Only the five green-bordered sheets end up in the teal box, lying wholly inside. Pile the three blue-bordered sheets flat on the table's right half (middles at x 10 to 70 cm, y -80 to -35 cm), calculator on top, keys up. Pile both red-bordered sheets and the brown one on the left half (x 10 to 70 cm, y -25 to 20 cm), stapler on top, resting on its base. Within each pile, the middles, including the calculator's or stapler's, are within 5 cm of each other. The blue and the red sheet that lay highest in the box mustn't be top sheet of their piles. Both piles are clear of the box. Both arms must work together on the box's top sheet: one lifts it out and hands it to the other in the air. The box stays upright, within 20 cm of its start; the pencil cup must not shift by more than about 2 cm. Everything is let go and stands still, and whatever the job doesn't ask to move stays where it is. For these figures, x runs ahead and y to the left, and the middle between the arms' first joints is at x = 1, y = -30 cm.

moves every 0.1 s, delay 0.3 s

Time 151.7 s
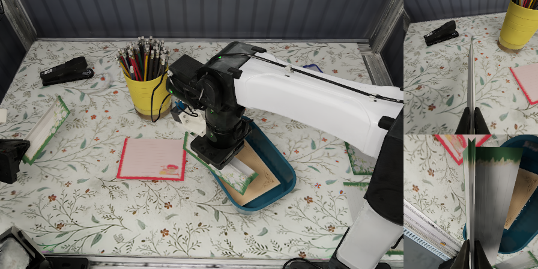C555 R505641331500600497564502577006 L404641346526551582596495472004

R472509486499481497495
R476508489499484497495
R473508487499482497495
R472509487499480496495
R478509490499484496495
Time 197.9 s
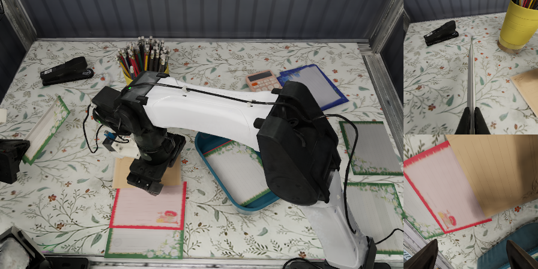C555 R475655331504600496536502593076 L404641346526551582596495472004

R502519497501492501481
R500517498501491502472
R500516497501491502481
R500515498501491502474
R500516498501492502483
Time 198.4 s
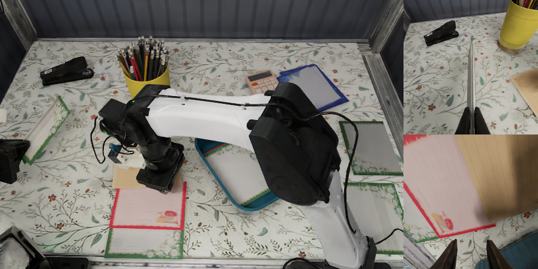C555 R477663329506600495530503595031 L404641346526551582596495472004

R500522498501494502495
R499529499501495502500
R498526499501497501500
R497521500
R498517500
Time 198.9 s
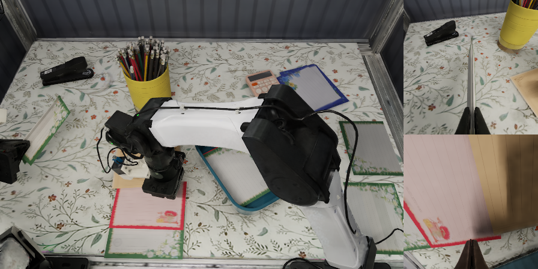C555 R478670328506600496523503597000 L404641346526551582596495472004

R501515499
R505518499
R508522498499499496500
R506519507501499496500
R502514517503499498500
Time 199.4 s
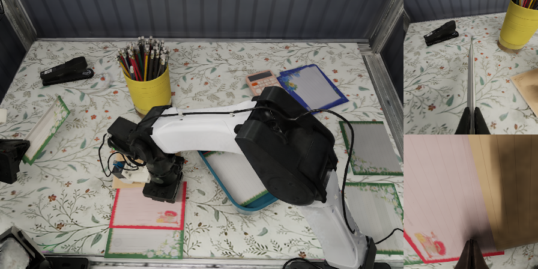C555 R476674328503600497521502598000 L404641346526551582596495472004

R500512524503500498500
R499513528
R501513530
R504513529500499496500
R505513526499499495500
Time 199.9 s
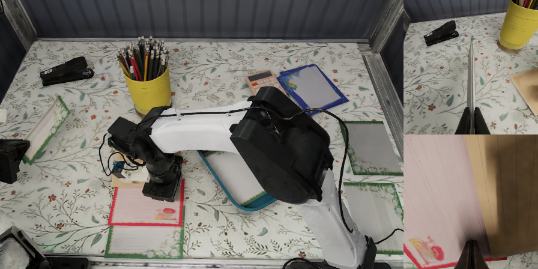C555 R475675331503600498520501598000 L404641346526551582596495472004

R505513525499498495500
R506513523499498495500
R507514523499498495500
R507514522499499495500
R507514522498499495500
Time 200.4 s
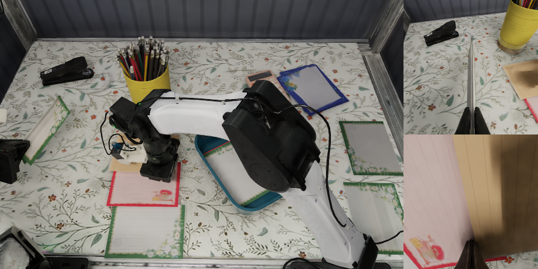C555 R472675343501600500521500598000 L404641346526551582596495472004

R508514514498499495500
R510514506498499495500
R511512496497498495500
R510510492496498495500
R509506492496499496500
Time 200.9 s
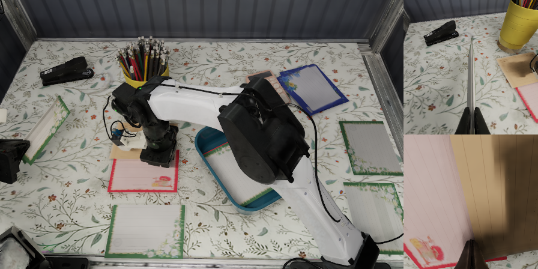C555 R471676351501600500521500598000 L404641346526551582596495472004

R509502493496499496500
R508498494496499497500
R507494495497499497500
R504486497498499498530
R503478498498499499530
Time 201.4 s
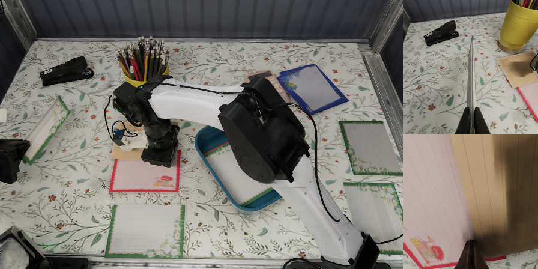C555 R472676351502600499521500598000 L404641346526551582596495472004

R502468498499499499540
R504462497499499499531
R505462496498499499540
R506466495498499499535
R506476494498499499520
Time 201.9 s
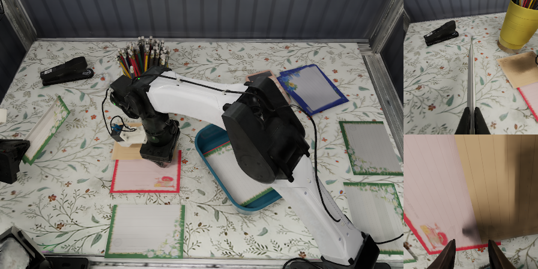C555 R472669351504600498521501598046 L404641346526551582596495472004

R506485494498499499506
R505491495
R503491497
R501491498
R500491498
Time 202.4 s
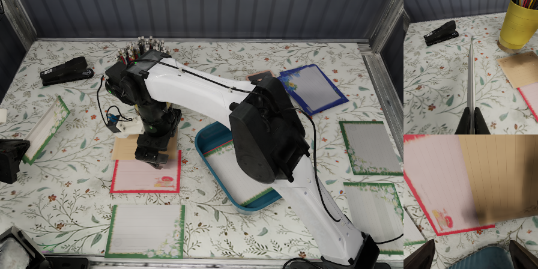C555 R473662351505600497521502598088 L404641346526551582596495472004

R500491499
R500492500
R500492500
R500494501
R500498501
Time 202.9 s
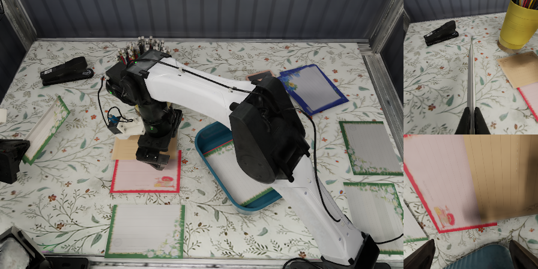C555 R473661350506600496520503598088 L404641346526551582596495472004

hold
R500503500
R500502500
R500502501
R500502501
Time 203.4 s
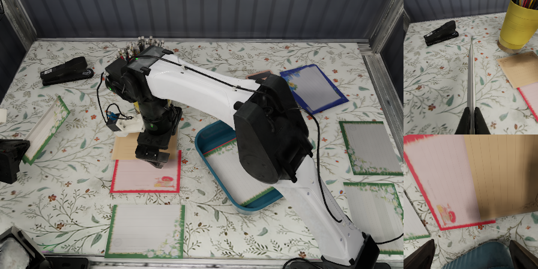C555 R473659350504600497519503598088 L404641346526551582596495472004

R500502500
R500502500
R501502500
R501502500
R496512495501494499500
R491521489501487499500
R488531485501483499500
R486535483502480499500
R489538490502486500500
R493540497502491500500
R496534502502496500500
R498528503502498500500
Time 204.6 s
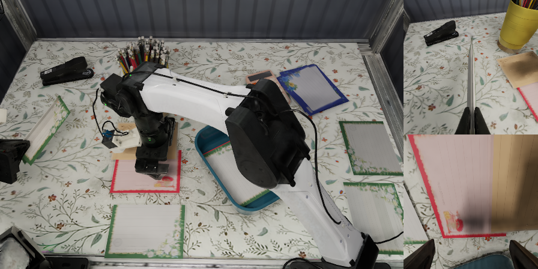C555 R471665345505600497505503600088 L404641346526551582596495472004

R499524503
R501522501
R506528498499499495500
R511535494497499492500
R513534489496498491491
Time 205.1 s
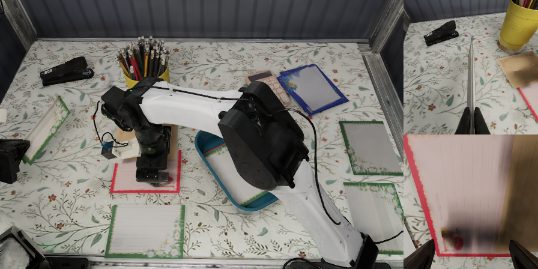C555 R469671344502600499500501600088 L404641346526551582596495472004

R512530485496498492491
R509522485497498494483
R508520481497498495488
R509520478496499495481
R509520477496499494487
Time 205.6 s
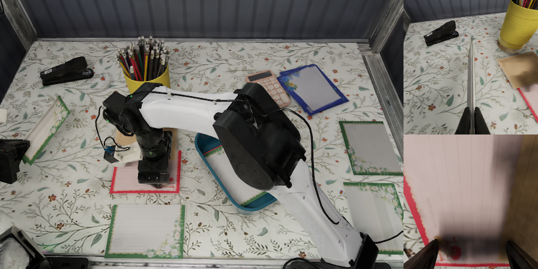C555 R469675344504600499500501600078 L404641346526551582596495472004

R509520477496499494481
R510520478497500494488
R511520478497500495482
R511520479498501495488
R511520480498501494484
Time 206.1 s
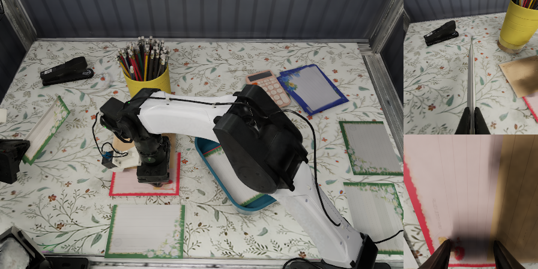C555 R469675341504600500498500600048 L404641346526551582596495472004

R510520481498501494491
R510520482499500494489
R511520483499500494494
R511519485498500494500
R511520487498500494500
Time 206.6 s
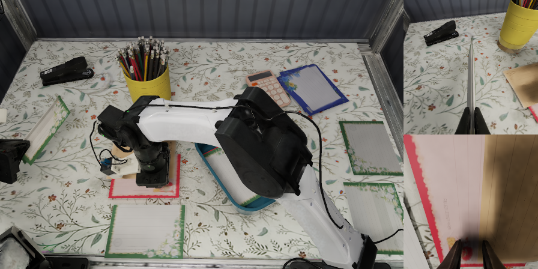C555 R469675337504600501498499600023 L404641346526551582596495472004

R508515492499501496500
R505510496501501497500
R504506498501501498500
R502502499502501499500
R502498499
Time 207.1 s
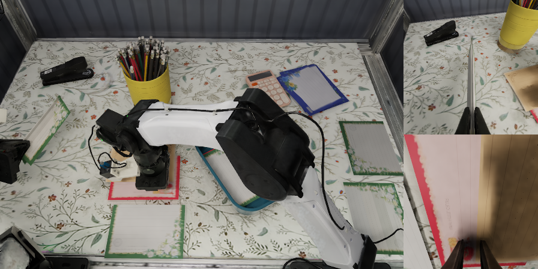C555 R469675336504600503498497600019 L404641346526551582596495472004

R503495499
R502486499500501499500
R502477499499501499500
R501468499497501499526
R502463499495500499526
R504465498494500499537
R507469496495500498523
R509475495496500497534
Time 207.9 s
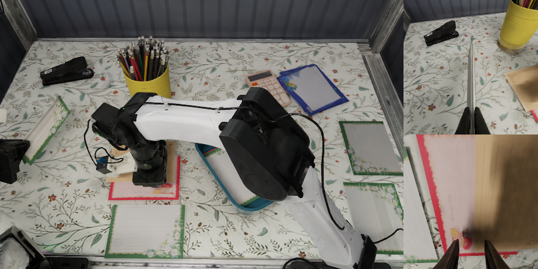C555 R468669336504600502498498600037 L404641346526551582596495472004

R509477495497500497522
R507484496498500498512
R506491497
R505496497
R503496498
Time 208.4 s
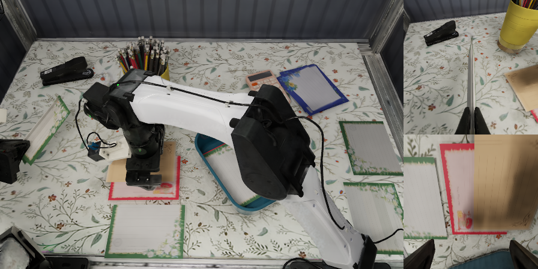C555 R467658336503600499499501600089 L404641346526551582596495472004

R502496499
R501496500
R501496500
R500496500
R500496500
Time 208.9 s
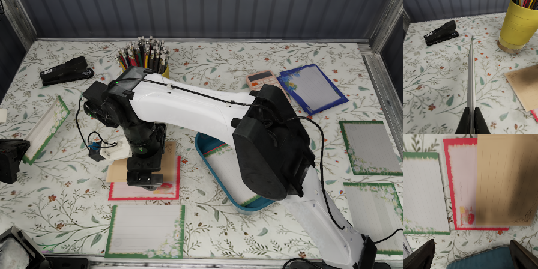C555 R469657335505600498499502600089 L404641346526551582596495472004

R500497500
hold
hold
hold
hold
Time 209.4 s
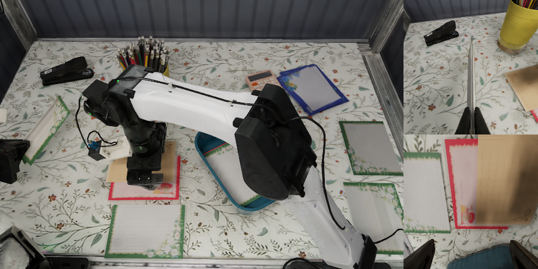C555 R469656335505600498499502600089 L404641346526551582596495472004

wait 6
R496516503500500499479
R492530506501500499479
R488543508502500499488
R490545508
R494552506501500497500
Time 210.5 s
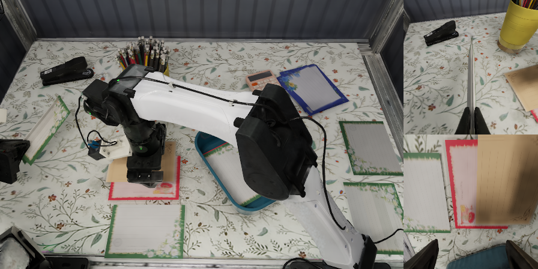C555 R468656335504600498499502600074 L404641346526551582596495472004

R497553505
R498544504
R498536504
R498528504
R500524503
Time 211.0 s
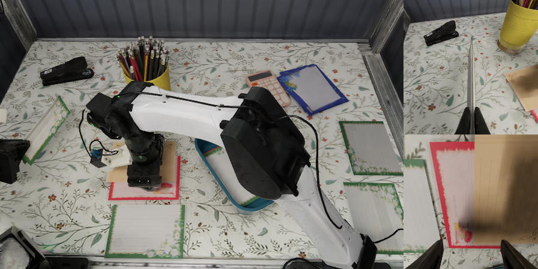C555 R466667336503600499499502600068 L404641346526551582596495472004

R505531500499500494500
R511539497498500491500
R512537496498500491493
R511531495498500493493
R507522496500500495487
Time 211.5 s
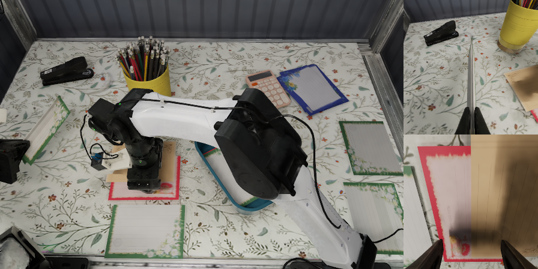C555 R465672337502600499499501600068 L404641346526551582596495472004

R506520495500500495490
R507520493499500495487
R508520491499500495492
R508520490499500495489
R507520489499500495493
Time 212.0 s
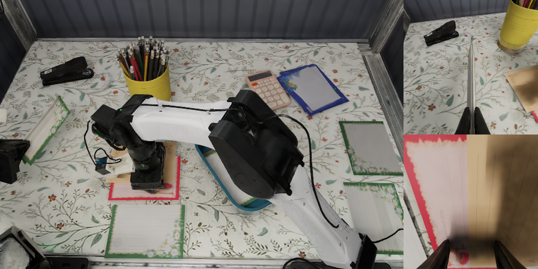C555 R466675337505600500499500600051 L404641346526551582596495472004

R507520490499500495500
R507519491498500495500
R505515492499500496500
R503510493499500497500
R501506494500500498500
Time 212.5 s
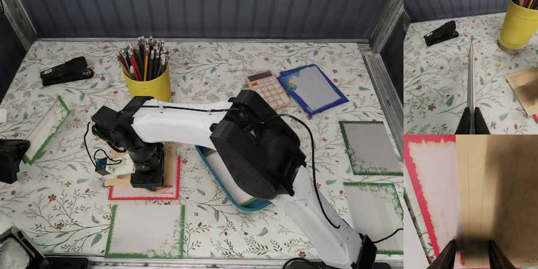C555 R466675337504600501499499600038 L404641346526551582596495472004

R500502495
R500499495
R500495495
R500486495
R499478497499501499500
R498470497498501500518
R499465497497501500518
R501466499497501499527
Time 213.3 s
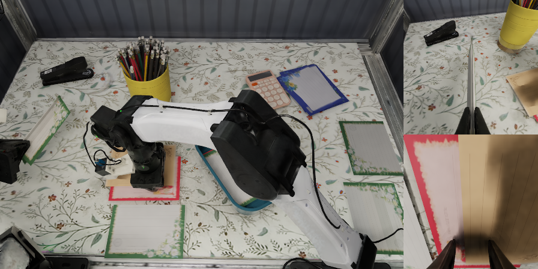C555 R466674336505600500498500600038 L404641346526551582596495472004

R503468501497501498517
R505472503498501498525
R506478504498500497517
R508491503497500496509
R507500500497500495500
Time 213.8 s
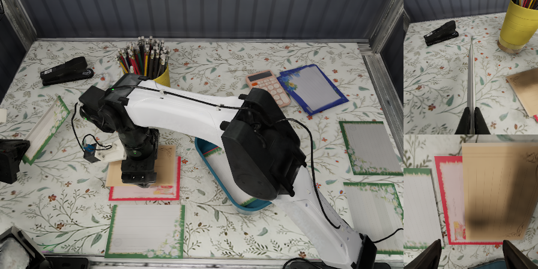C555 R463660337502600500498500600076 L404641346526551582596495472004

R506509497497500495500
R504512497497500495500
R502513498498500496500
R501513499498500496500
R500512499499500497500
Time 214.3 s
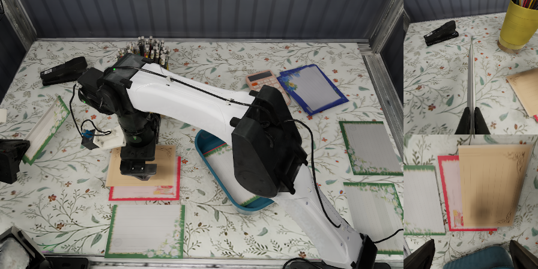C555 R465653339502600499499501600088 L404641346526551582596495472004

R501510500
R501504500
hold
hold
R514501501500507500500
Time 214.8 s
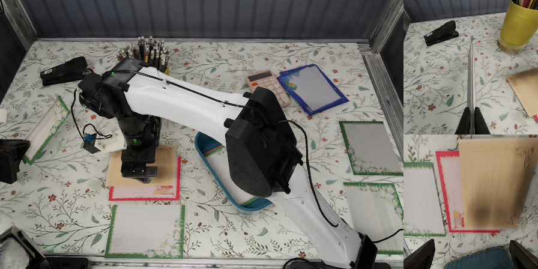C555 R465656339505600498499502600088 L404641346526551582596495472004

R528500503500515500500
R538494504501521501500
R536480510504525506500
R532474513506527508500
R531478511506527508500
R532485509505527506500
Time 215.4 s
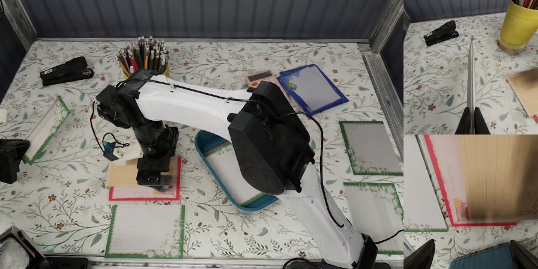C555 R477662337512599492511507599088 L404641346526551582596495472004

R534489508505526505500
R534489508505526505500
R534488509505526505500
R534487510505527505500
R535488509505527504500
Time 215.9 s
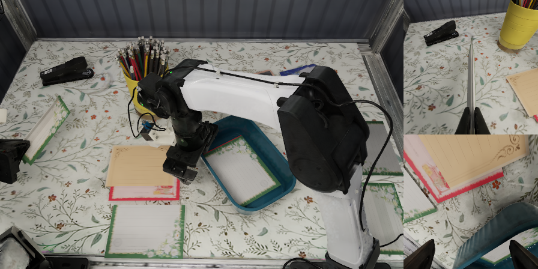C555 R494659340508599492542504591088 L404641346526551582596495472004

R533490508505525504500
R529490507505522503500
R523491507505518503500
R513491506504512503500
R511492505504510503500
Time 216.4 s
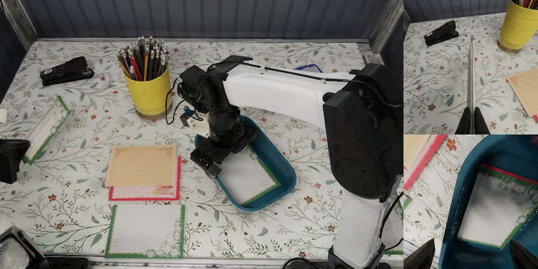C555 R510658342505599491569503572088 L404641346526551582596495472004

R510491504504509503500
R511491503504509503500
R510490503504509503500
R508491504504508502500
R508492503504507502500
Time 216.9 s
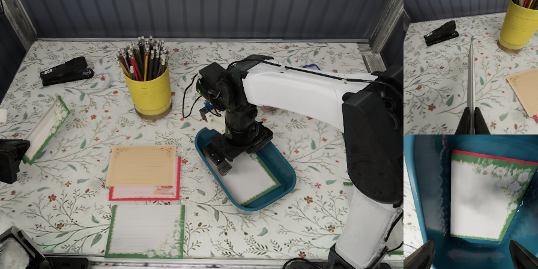C555 R517658343504600492579502561088 L404641346526551582596495472004

R508492503504507502500
R508492503504506502500
R505491503504505502500
R502492503504503502500
R501492502504502502500
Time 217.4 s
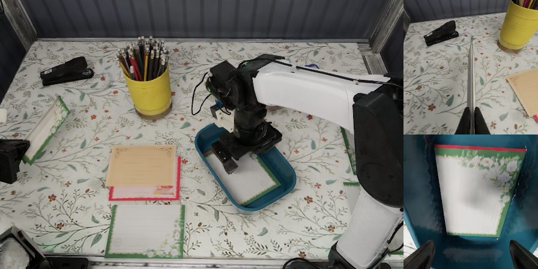C555 R521658343503600492584502555088 L404641346526551582596495472004

R500492502504502502500
R500492503504502502500
R500492503504501502500
R500493503503501502500
R501496502
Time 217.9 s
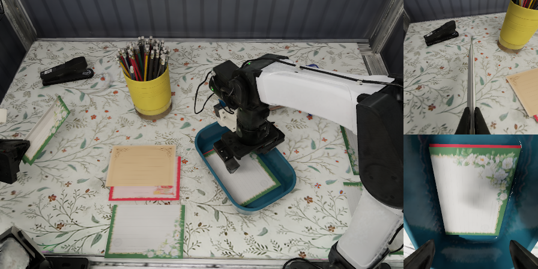C555 R522657343503600492585502553088 L404641346526551582596495472004

hold
hold
hold
hold
hold
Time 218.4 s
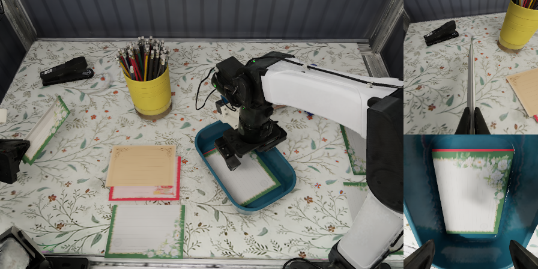C555 R523655344501600494586502552088 L404641346526551582596495472004

R498515502
R498529503
R497533504
R496535506
R495532508
R495530507
R496526506
R496522506
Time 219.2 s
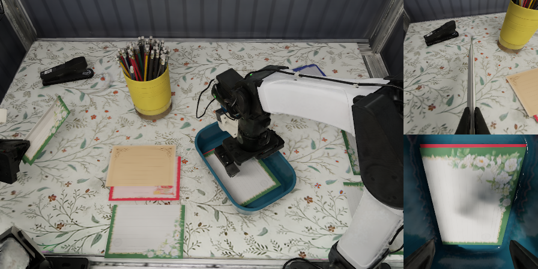C555 R523664344501600494586502551088 L404641346526551582596495472004

R497519505
R499516503
R500515501
R501514500
R500513499
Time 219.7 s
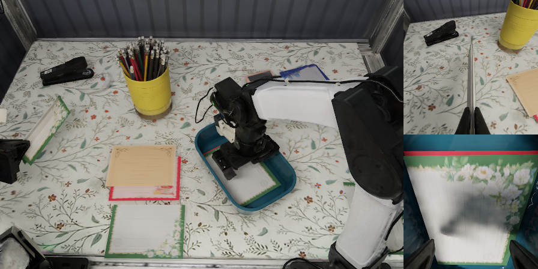C555 R522671346500600495586502551088 L404641346526551582596495472004

R502514497498500498500
R503515496497500497500
R503514496497499497500
R502512497497499498500
R502509498498499498500
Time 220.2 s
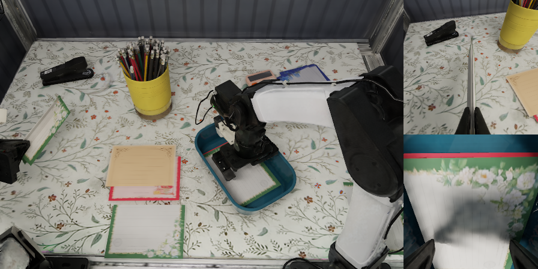C555 R521673346500600496586502551088 L404641346526551582596495472004

R502508498498499498500
R501508498498499498500
R502508497497499498500
R502507498498500498500
R502507498
R501506498
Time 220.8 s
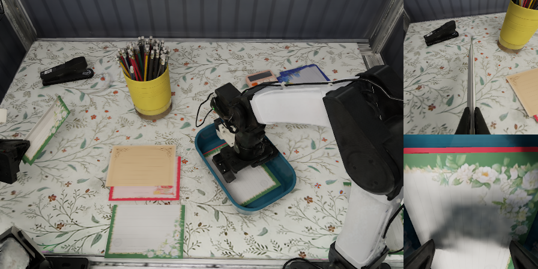C555 R522674345500600495586502551088 L404641346526551582596495472004

R502506498
R502506498
R502506498
R502506498
R502506498
R502506498
R502506498
R502506498
R508508489495500496500
R514511480491500493500
R519511472489500492500
R524511466488500491500
R526511463488500491500
R528510461488500491500
R527510461488500491488
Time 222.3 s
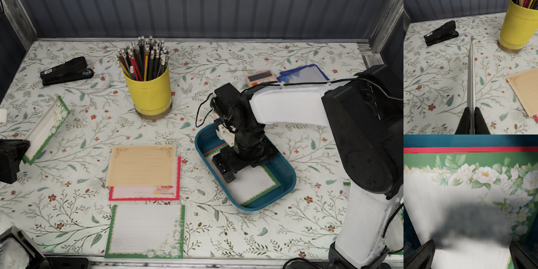C555 R522674345501600495586502551088 L404641346526551582596495472004

R526510462488500491488
R525510464488500491477
R524511465488500491484
R517510475492500494476
R510510485495500496484
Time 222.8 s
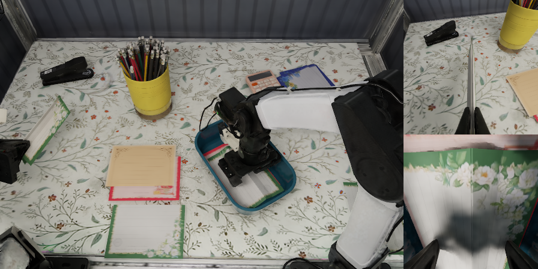C555 R524674342501600495586502551075 L404641346526551582596495472004

R506508491498500498476
R502508495499500499484
R502507495499500499476
R502506494498500499483
R502505494498500499478
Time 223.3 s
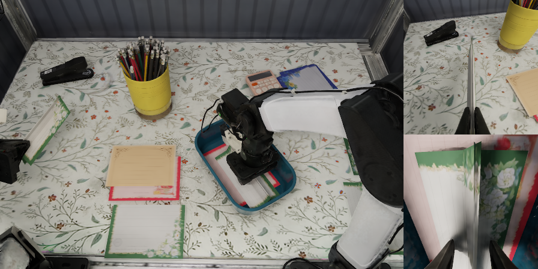C555 R525673341501600495586502551038 L404641346526551582596495472004

R502505495498500499487
R502505495498500498488
R503506494498500498493
R503505495498500498495
R503504495498500498495
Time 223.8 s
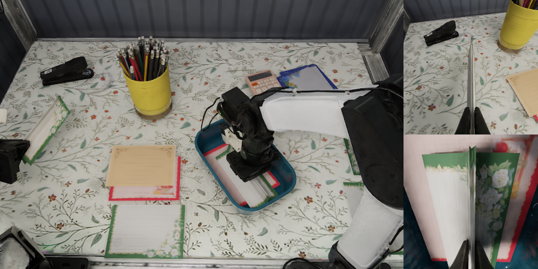C555 R525673341500600496586503551006 L404641346526551582596495472004

R502489496499500498495
R501474497
R500457499
R499443501
R500435499
R502433495
